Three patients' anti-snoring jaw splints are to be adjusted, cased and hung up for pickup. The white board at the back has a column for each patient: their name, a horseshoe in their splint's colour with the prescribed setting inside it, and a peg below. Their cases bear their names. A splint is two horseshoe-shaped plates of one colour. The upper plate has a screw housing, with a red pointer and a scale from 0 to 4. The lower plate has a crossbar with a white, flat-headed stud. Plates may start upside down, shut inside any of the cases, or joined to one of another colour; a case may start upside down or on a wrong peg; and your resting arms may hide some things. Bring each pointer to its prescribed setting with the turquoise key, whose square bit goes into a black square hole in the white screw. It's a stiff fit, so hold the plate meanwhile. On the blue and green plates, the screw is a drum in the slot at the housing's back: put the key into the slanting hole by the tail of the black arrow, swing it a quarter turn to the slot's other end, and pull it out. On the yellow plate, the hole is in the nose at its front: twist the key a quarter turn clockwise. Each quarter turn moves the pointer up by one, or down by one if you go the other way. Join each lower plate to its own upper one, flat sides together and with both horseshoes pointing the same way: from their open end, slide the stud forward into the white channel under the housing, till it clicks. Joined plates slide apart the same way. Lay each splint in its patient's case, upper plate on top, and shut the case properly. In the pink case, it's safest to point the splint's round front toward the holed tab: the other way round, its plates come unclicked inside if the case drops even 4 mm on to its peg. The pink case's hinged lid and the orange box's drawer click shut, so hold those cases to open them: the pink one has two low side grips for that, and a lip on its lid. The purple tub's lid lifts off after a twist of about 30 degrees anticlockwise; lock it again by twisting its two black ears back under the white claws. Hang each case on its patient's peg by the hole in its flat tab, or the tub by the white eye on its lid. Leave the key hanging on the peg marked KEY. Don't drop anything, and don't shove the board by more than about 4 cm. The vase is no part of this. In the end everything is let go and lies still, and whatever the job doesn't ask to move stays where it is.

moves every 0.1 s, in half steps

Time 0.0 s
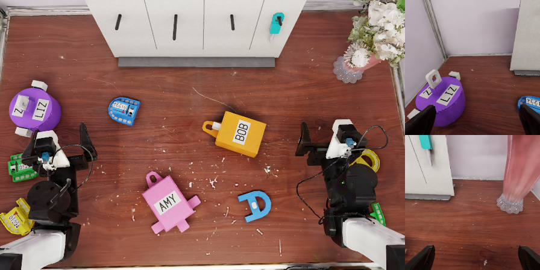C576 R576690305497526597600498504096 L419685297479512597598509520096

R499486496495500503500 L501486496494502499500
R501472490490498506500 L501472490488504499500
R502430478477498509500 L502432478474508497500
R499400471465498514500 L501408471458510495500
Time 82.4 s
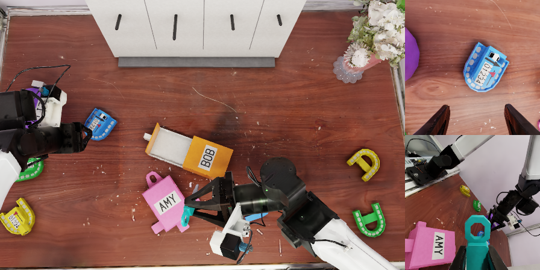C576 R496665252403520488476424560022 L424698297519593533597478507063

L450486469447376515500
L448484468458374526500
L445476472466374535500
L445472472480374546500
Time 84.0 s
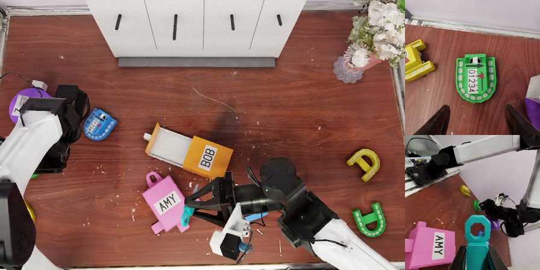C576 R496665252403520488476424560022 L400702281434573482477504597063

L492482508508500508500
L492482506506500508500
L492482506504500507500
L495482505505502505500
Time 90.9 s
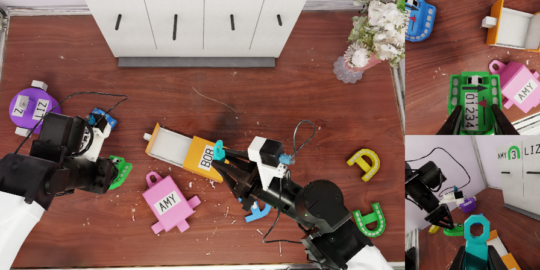C576 R510649276415510552552533579022 L452683272527595516593478472033

R500484502507502504490 L655440498566632445490
R498490501 L655434498570630444490
R498496500 L655428498577628441490
L655424498582626438490
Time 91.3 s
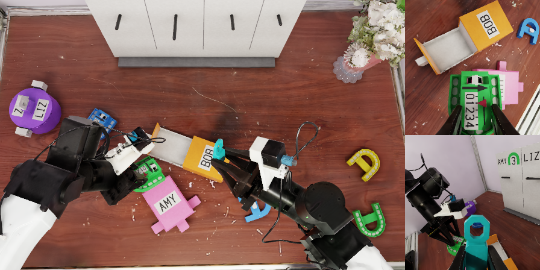C576 R509647276415507552552532579022 L470680271554583513555477419033

L654428496585624435490
L653430492587622433490
L648428488590616430490
L642422487591610426490
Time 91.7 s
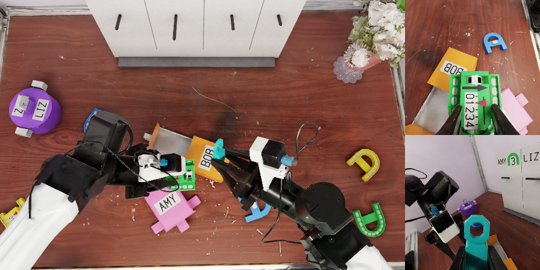C576 R509647276415507553552532579022 L487679271573568503507497400033

L615422486577590433490
L591424484562572442490
L563422487545548454490
L546422491533532461490
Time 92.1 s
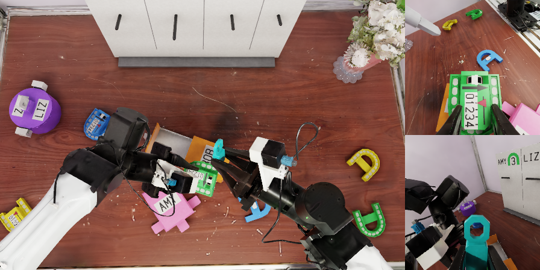C576 R509647276415507553552531579022 L499678270583555491475524406033

L535426492523522467490
L531430493516518471490
L529434491513516474490
L527436490510516476490
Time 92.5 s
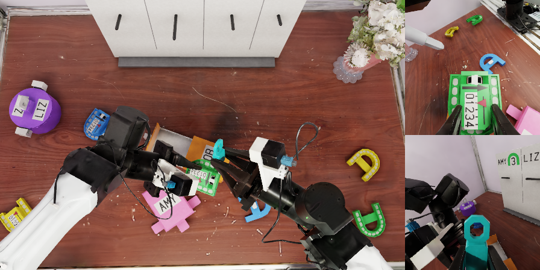C576 R509647276415507553552531580022 L501675271586551491472531409033

L523442489510514478490
L516456487504510483490
L507472487501506488490
L502480490500504492490
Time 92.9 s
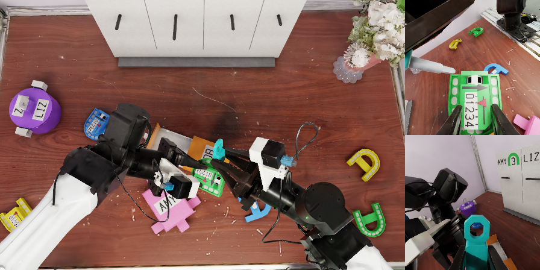C576 R509647276415507553552531580022 L503669270589544488470537412033

L501490494
hold
L498504500
L498506500
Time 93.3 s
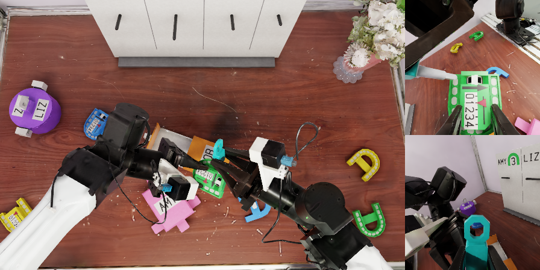C576 R509647276415507553552531580022 L503668269590542487470538413033

L498506500
L498506500
L498506500
L498506500
L498506500
L498506500
L498504500
L498504500
L498504500
L498504500
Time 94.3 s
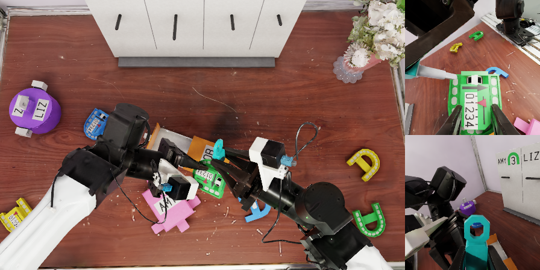C576 R509647276415507553552531579022 L503668269590542487470537412033

hold
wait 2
R500500500498500500490
R498502501496500499490
R496508499494500499490
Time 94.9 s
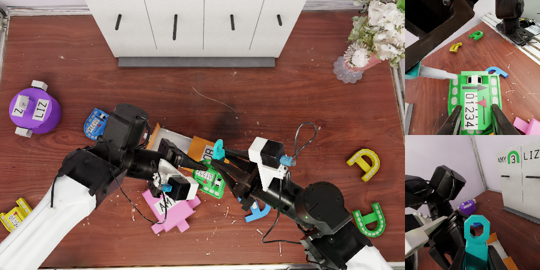C576 R509648276415508552552532579022 L503668269590542487470537412033

R496508499494500499490
R499510498
R500514498
R502514499
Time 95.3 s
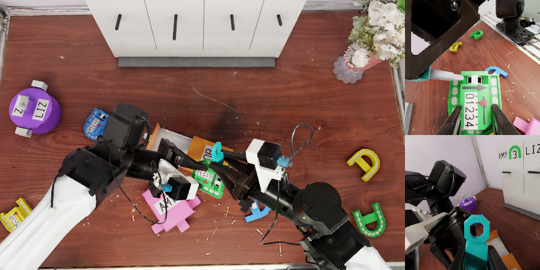C576 R509650275415511552552532579022 L503668269590543488470537412033

R502508499
R502498500
R502492500
R500490500
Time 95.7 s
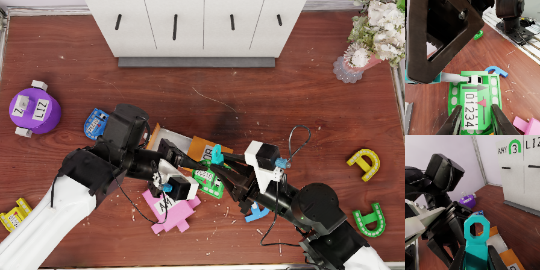C576 R509652274415512552552533579022 L503669269589543488470537412033

R501488502
R501488502
R501488502
R501488502
R501490502
R502492500
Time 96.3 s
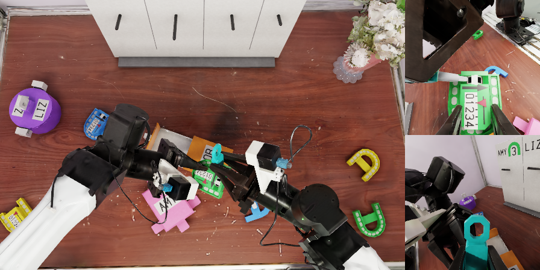C576 R509651275415511552552533578022 L503669269589543488470537412033

R500494500
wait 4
R500500498
hold
R499504498
R499506498
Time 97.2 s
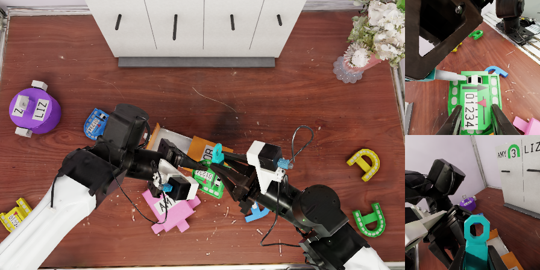C576 R509651275415510552552533578022 L503669269589543488470537412033

R499508496502502500490
R499510496
R501512494
R501510494
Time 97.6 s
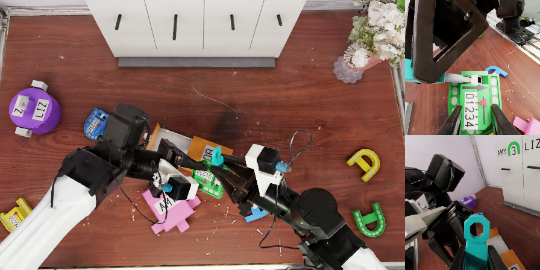C576 R509653274416510553553533578022 L503669269589543488470537412033

R501510494
R501510494
R501508496
hold
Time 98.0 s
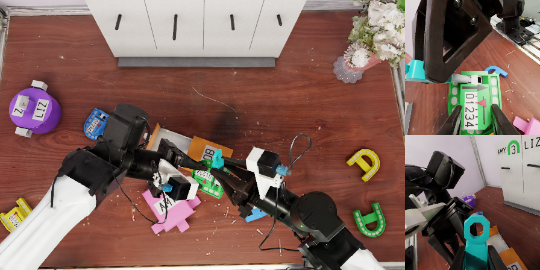C576 R509654273416509553553533578022 L503669269589543488470537412033

hold
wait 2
R497500495505496497490
R496500491512492493490
R490498481531486485490
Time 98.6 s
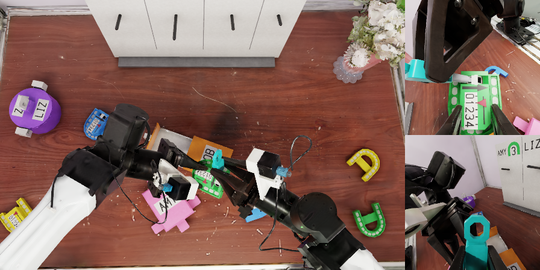C576 R509654273416509553553530579021 L503669269590543488470537412033

R486496474549480477490
R482498465561476470490
R481500460569472466490
R480504458573470465490
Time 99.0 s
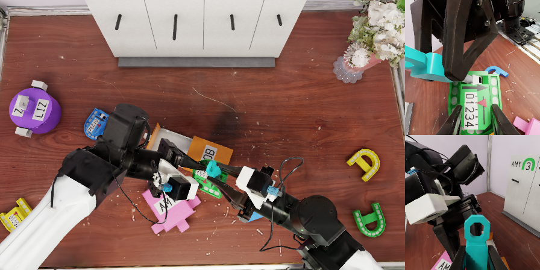C576 R507653268412506546546501589021 L503669269590543488470537412033

R480508456575470463490
R483514454576470462490
R485518455576470462490
R486522457576470462490
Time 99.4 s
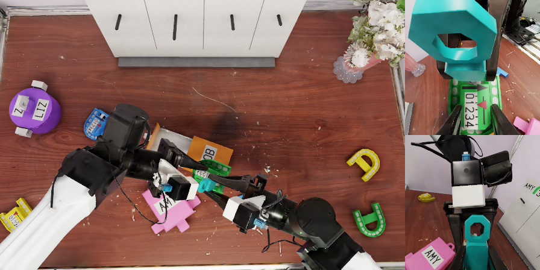C576 R504654262407507537532463587021 L503668269590543488470537412033

R488526458576470460490
R491532461576470460490
R493534463576470460490
R496538466574470461490
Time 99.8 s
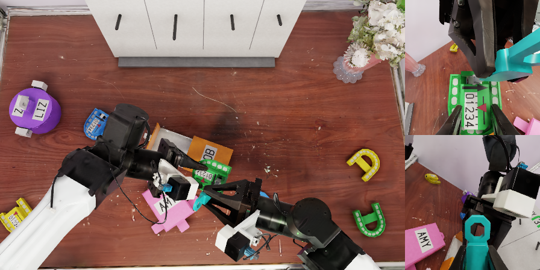C576 R503657257405512527511429570022 L503668269590543488470537412033

R497540470572472461490
R500538475563476464490
R501534480554478468490
R501524488535484478490
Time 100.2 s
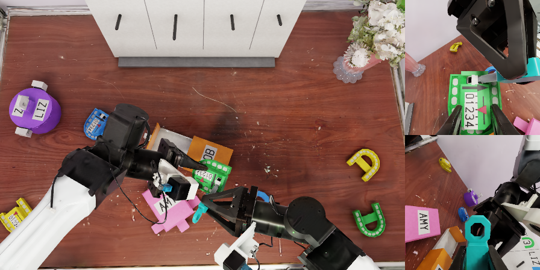C576 R503662253404519522493411545022 L503668269590543488470537412033

R500514492519490484490
R499506496504494491490
R499500496495498497490
R494494492490500499490
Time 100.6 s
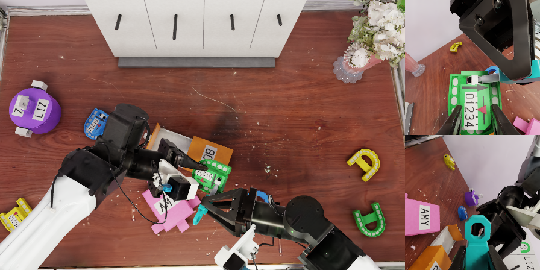C576 R503663253404520521489409539022 L503668269590543488470537412033

R491490487487500501490
R485486478488500499490
R481484477488500499490
R484486481490502498490
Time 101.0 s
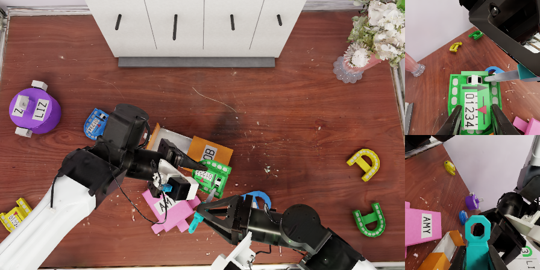C576 R501661249404520519490410541022 L503668269590543488470537412033

R488488491492504498490
R496492499495504497490
R497492503495504497490
R499492506
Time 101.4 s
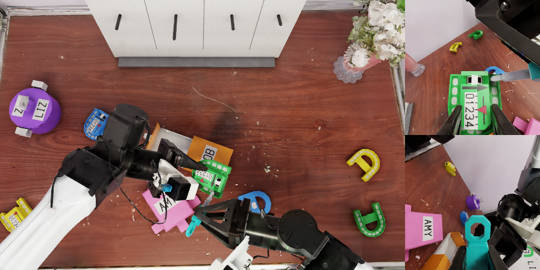C576 R500661247404521520490410542022 L503668269590543488470537412033

R497490503
R498492501
R498490501
R498492501
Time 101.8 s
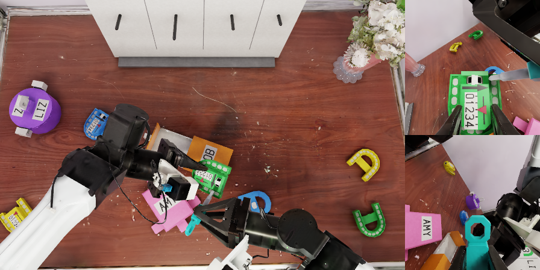C576 R500660248404521521490410543022 L503668269590543488470537412033

hold
hold
hold
hold
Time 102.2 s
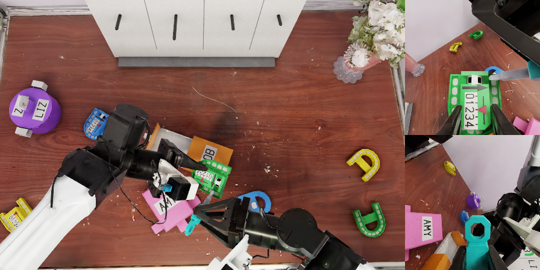C576 R500660248405522521489411544022 L503668269590543488470537412033

hold
hold
R500494502492502506490
R499486506483506510490
R499470520460514521490
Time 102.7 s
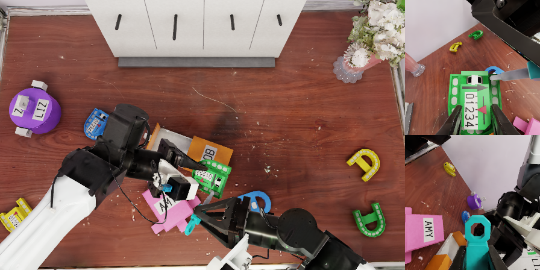C576 R500660248405522521491414550022 L503668269590543488470537412033

R500454533440522532490
R503442546423528542490
R507438555413532548490
R512442565409534549490
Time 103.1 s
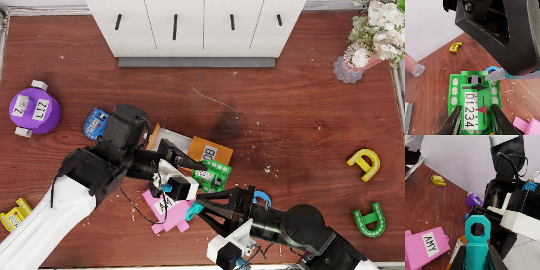C576 R500655253405516526509433574021 L503668269590543488470537412033

R515448570407536550490
R522456574404538552490
R531458588404544554490
R543460608406554552490 L503502488
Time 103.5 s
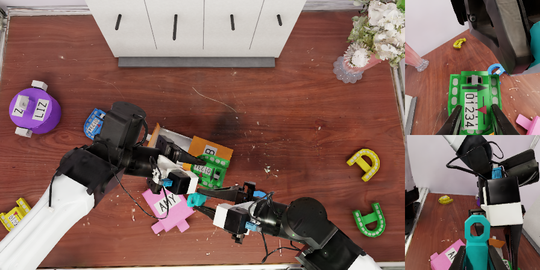C576 R500652256404513524522485596022 L502669273590544493475536410033

R554462627408566553490 L505500481500510498490
R559466633425570545490 L508498469500516498490
R562470638441576537490 L510496459499520496490
R561472633464574526490 L511496449500524494490
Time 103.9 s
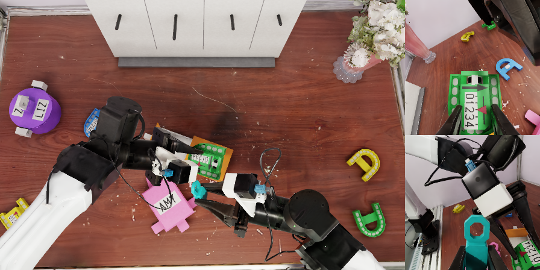C576 R502653261405514527530527591022 L501668277589545499480537409033

R557472624483572518490 L515500440500528494490
R544472588498554514490 L512504445497524495490
R517484529504524509490 L501496482499508498490
R510492511505512505490 L493494502
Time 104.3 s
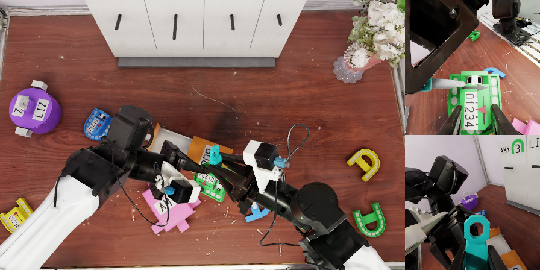C576 R508651274414512550551534579022 L504669268589543485468537413033

R507496506505508503490 L496496509
R506498501505504503490 L495494511
R504498501505504503490 L497496512
R504500499505502503490 L498498510
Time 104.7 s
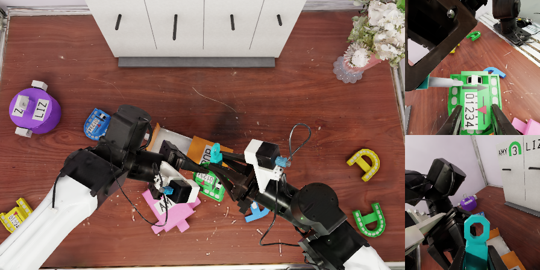C576 R508650275415511552552534578022 L504669268589543486468537413033

R504502499506502501490 L500498508
R504502499 L500498506
R504504499 L500500506
L500500506
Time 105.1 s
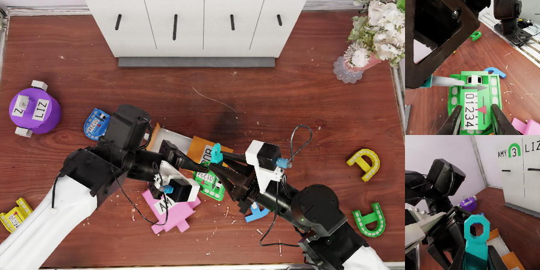C576 R509651275415510552552534578022 L504669268589543486469536412033

L499500506
L499500504
hold
hold
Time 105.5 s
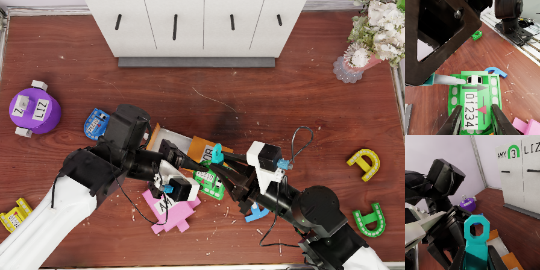C576 R509651275416509553553533578022 L504668269589543487469537412033

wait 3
R500498500
R498496500
R498490501
R497486503
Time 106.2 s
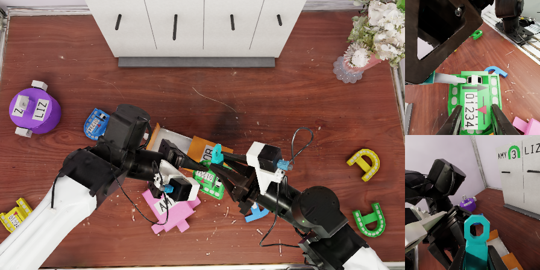C576 R509651274415509553552533579022 L503669269589543487470537412033

R497482505
R495478505498500500490
R497478503
R498486501
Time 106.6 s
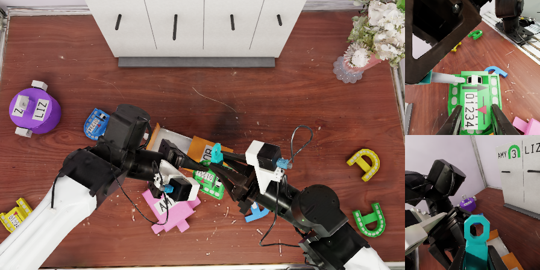C576 R509650275416510553553533578022 L503669269589543487470537412033

R498494500
R499500498
R499502496
R501504496
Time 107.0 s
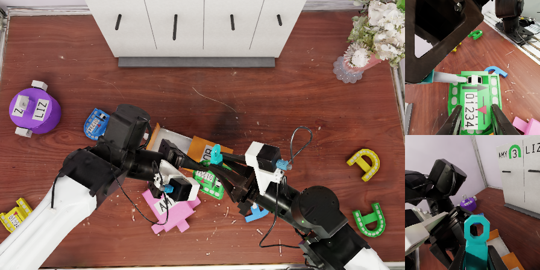C576 R509650274415510552553533578022 L503669269589543487470537412033

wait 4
R500496502
R501494504
R500490506
R501486511501500502490
R501484511
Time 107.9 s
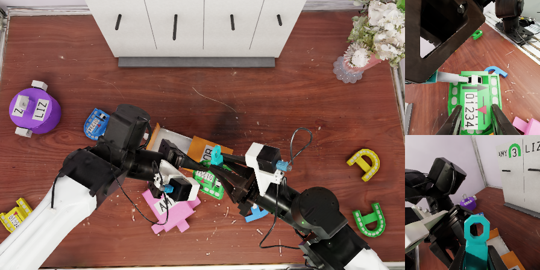C576 R509650274416510553553533578022 L503669269589543487470537412033

R499482510
R500484508
R499486506501498504490
R497492503
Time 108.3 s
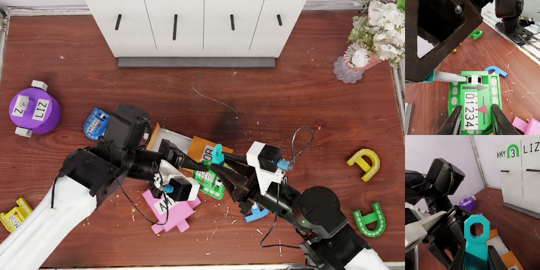C576 R509650274416510553553533578022 L503669269589543487470537412033

R498496500
R498502500
R499508498
R500508500
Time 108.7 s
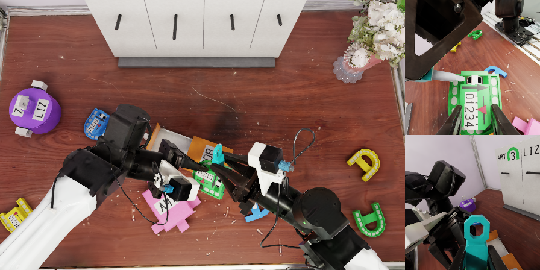C576 R509650274416508553553532578022 L503669269589544487470537412033

R500504500
hold
hold
hold
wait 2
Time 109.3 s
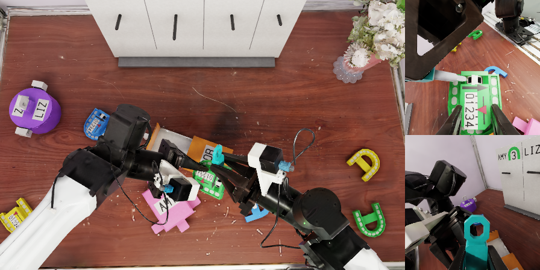C576 R509650274415508553552533579022 L503668269589543487470537412033

hold
R500504502
R500504502
hold
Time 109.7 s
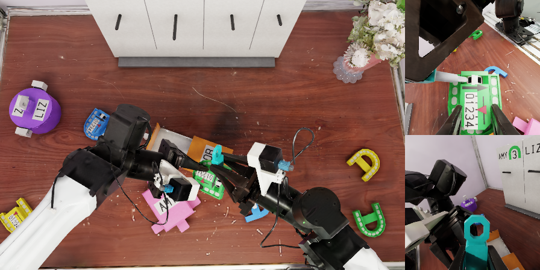C576 R509650274415508552552533579022 L503668269589543487470537412033

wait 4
R500502500
R502504500
R502506500
R502506499
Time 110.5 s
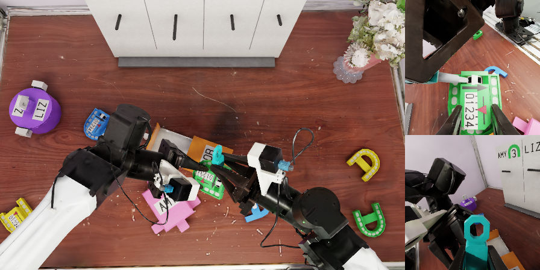C576 R509651274415509552552534578022 L503668269589543487470537412033

R500506498502502500490
R501506496
R501506496
R501508494
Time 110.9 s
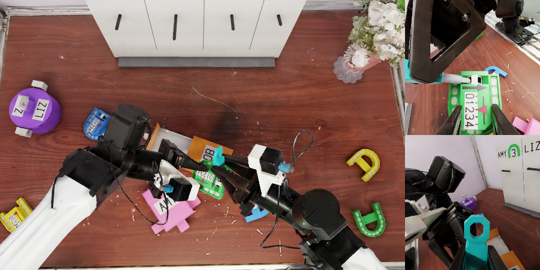C576 R510652274415508553552533579022 L503668269589543487470537412033

R502514492
R502516492
R501514494
R500508498
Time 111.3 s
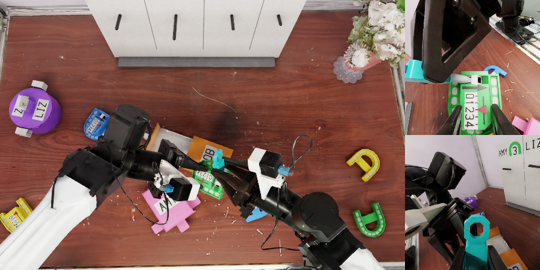C576 R510654273415508552551533579022 L503669269589544488470536412033

hold
hold
hold
hold
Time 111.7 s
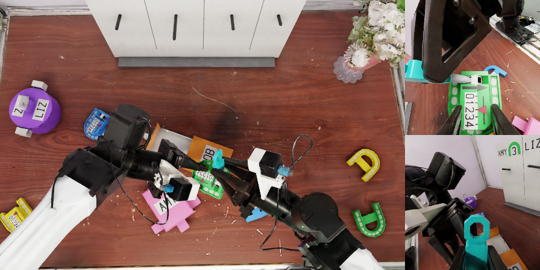C576 R510654273415508553552533579022 L503669269589544488470536412033

hold
hold
hold
hold
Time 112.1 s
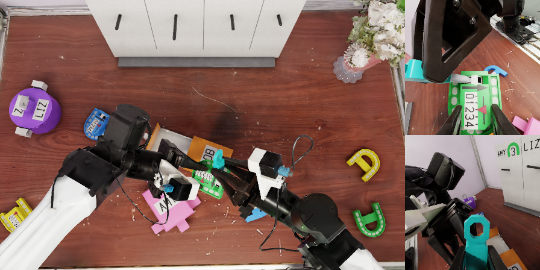C576 R510654273416507553553533578022 L503669269589544488470537412033

hold
R500504498
hold
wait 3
R497500495507496496490
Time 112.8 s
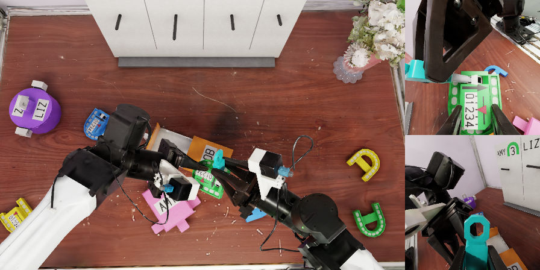C576 R510654273416508553553533578022 L503669269589544488470537412033

R496500491514492493490
R490498481533486486490
R486494474549480479490
R484496467560476474490
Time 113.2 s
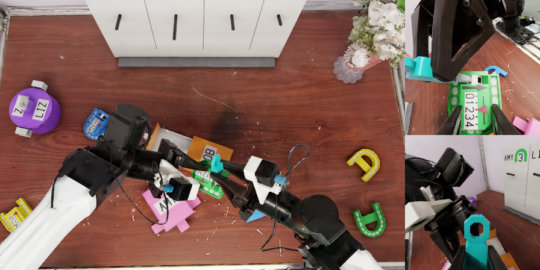C576 R509653270413506550550518585021 L503669269589544488470537412033

R481498462568474470490
R481504460572474467490
R482508458575474465490
R484512459577472464490
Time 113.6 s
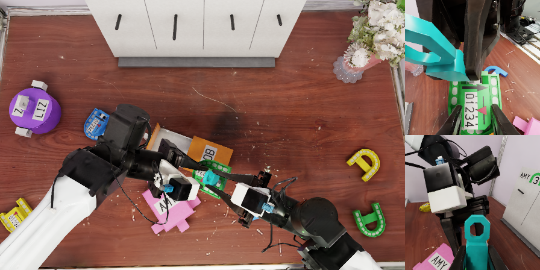C576 R506653265409505540539481590021 L503669269589544488470537412033

R484516459577472464490
R486522459575472463490
R488524460575474463490
R491530463575474463490
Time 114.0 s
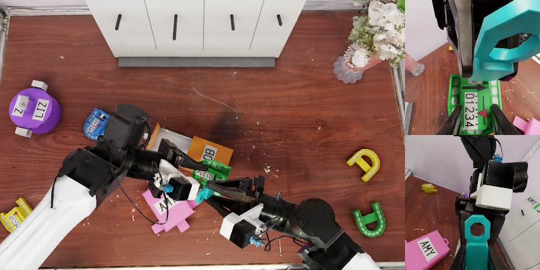C576 R504656259405508531521443580022 L503668269589544488470537412033

R492532465575474463490
R495536470573474463490
R499538473571474463490
R500536477562478466490
